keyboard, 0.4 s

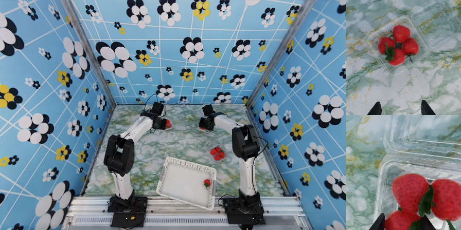R 229 869 606, -9 92 39, 94 21 -28, 40. L -76 772 544, 16 89 43, 98 -9 -19, 46. Camera 900, 0 77 64, 100 0 0

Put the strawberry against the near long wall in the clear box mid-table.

R> d1 r33 s6 z12 L> x1
